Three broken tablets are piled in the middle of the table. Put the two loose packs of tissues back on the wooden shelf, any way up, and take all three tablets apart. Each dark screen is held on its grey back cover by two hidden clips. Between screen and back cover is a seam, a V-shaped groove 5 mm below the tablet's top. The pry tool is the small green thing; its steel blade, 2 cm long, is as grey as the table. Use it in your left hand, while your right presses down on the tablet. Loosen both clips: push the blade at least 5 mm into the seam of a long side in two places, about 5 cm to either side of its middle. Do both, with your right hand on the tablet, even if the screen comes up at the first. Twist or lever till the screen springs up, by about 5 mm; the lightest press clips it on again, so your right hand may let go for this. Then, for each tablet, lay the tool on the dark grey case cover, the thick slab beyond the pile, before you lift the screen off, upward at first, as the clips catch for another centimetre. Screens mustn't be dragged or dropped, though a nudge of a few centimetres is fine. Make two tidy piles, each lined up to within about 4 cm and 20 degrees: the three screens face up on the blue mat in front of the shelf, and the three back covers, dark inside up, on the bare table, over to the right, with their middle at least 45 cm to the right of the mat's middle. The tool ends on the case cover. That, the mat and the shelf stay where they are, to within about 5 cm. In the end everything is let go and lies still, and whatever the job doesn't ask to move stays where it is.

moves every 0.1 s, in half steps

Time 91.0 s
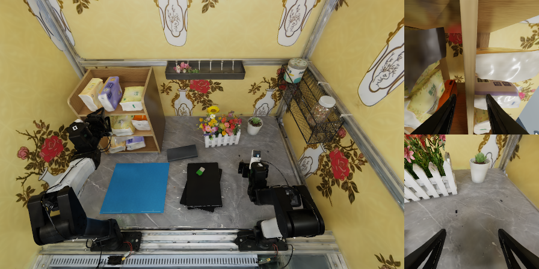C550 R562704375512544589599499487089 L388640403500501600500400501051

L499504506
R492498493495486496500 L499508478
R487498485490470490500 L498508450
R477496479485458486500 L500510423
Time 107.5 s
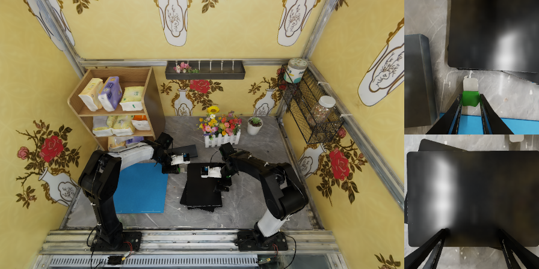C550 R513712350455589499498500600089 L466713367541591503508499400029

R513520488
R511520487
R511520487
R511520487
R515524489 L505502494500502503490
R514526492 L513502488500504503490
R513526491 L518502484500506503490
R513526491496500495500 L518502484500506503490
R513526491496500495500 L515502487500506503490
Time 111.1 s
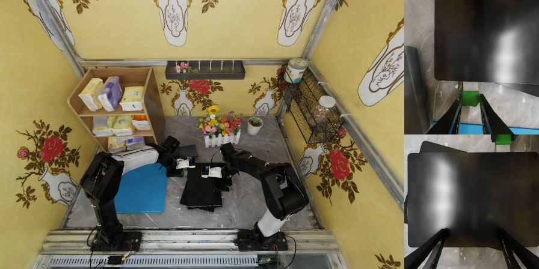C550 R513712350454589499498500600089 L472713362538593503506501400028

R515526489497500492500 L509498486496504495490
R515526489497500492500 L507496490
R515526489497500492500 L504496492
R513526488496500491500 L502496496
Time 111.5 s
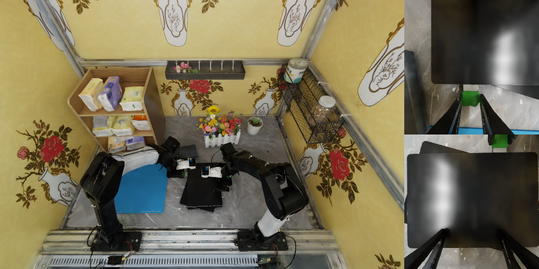C550 R513712350454589499498500600089 L473714361540592501504500400028

R513526491496500491500 L500496497
R515526489496500491500 L500496497
R515526489496500491500 L500496497
R515526489496500491500 L500496497
R513526491496500491500 L500496497
R513526491496500491500
R515526489496500491500
R515526489496502491500 L500496503
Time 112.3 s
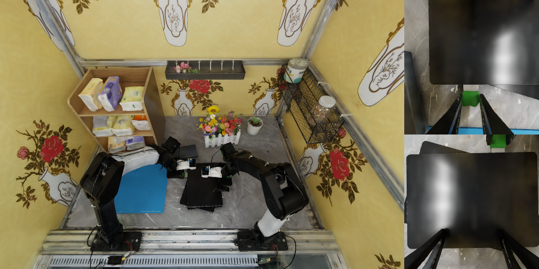C550 R513712350454589499498500600089 L473713360539592501504499400028

R515526489497502490500 L500498503
R515526489497500490500 L499498506
R515526489496502491500 L499498506
R516526491496502491500 L499498506
R516526491497502490500 L492498509
R516526491497502490500 L481498511
R515526489497502490500 L473500515
R516526491496502491500 L465500516
R516526491496502491500 L459500518
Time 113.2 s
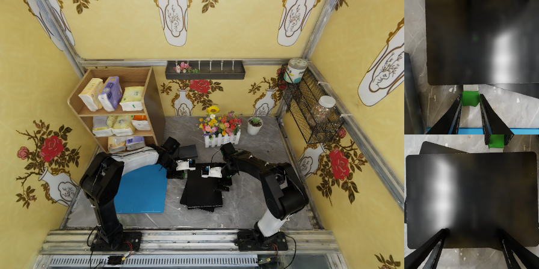C550 R513712350453588499498500600089 L473713360541591499502498400028

R516526491496502491500 L452502523
R515524489496502491500 L446502527502494503490
R516524488497502490500 L441502531505494506490
R516524488497502490500 L445502530506492508490
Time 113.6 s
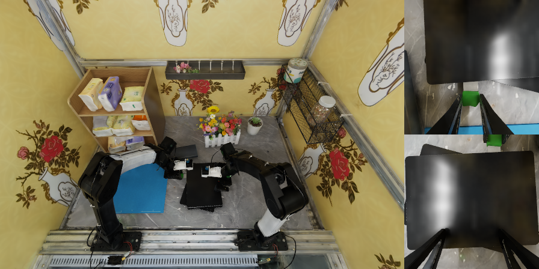C550 R513712350452588499499500600089 L470714359543590496500496400028

R519524489496502488500 L452502530507492510490
R519524489496500488500 L460494507509492508490
R519524489496500488500 L463492483507492510490
R519524489496500488500 L463494460505488511490
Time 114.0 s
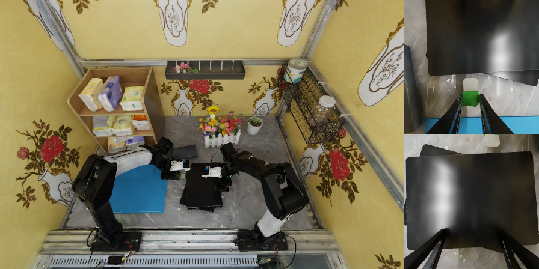C550 R513712350452588499499500600089 L468711356544590498500497400028

R519524489496500488500 L470496460505486511490
R519524489496500488500 L473504477504484512490
R519524489496500488500 L475512489505480514490
R519524489496500488500 L473516497505478514490
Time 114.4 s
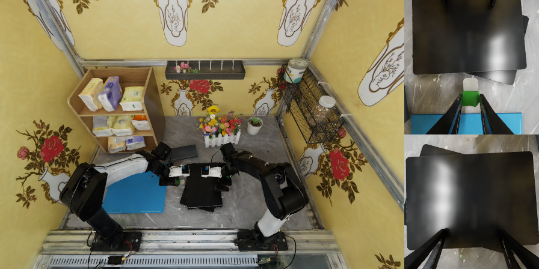C550 R513712350452588499499500600089 L468709347545589497501496400028

R519524489496500488500 L472518493508478514490
R519524489496500488500 L474514502509480513490
R519524489496500488500 L473514515511480515490
R519524489496500488500 L475518523511482515490
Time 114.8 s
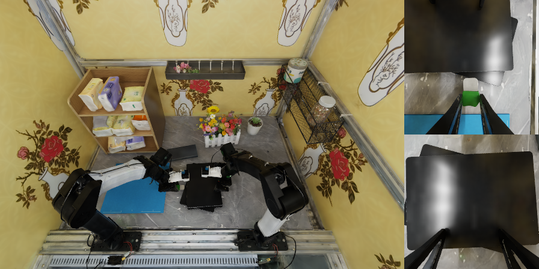C550 R513712350452588499499500600089 L468708341546589496504494400028

R519524489496500488500 L477524527512482516490
R519524489496500488500 L478526524512482516490
R519524489496500488500 L481526529512484516490
R519524489496500488500 L482526536512484513490
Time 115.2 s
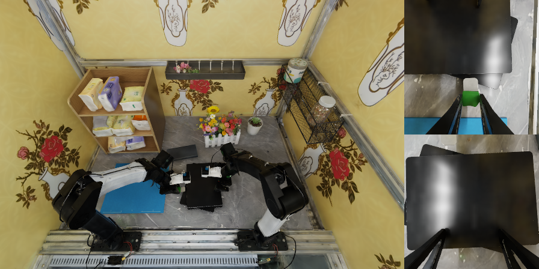C550 R513712350452588499499500600089 L469710339545589496506493400028

R519524489496500488500 L480524540512486513490
R519524489496500488500 L476524538511486515490
R519524489496500488500 L473524535510486517490
R519524489496500488500 L473526535510486517490
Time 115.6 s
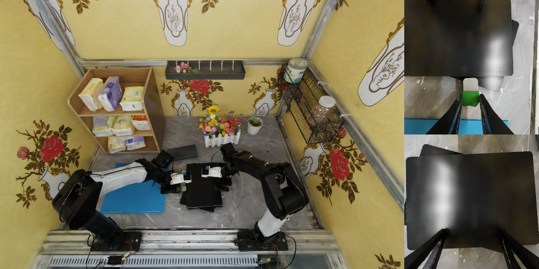C550 R513712350452588499499500600089 L470710340546589498506494400028

R519524489496502488500 L472526536510486517490
R519524489496500488500 L470526537509486516490
R519524489496500488500 L471524531507488517490
R519524489496500488500 L475520523505490514490
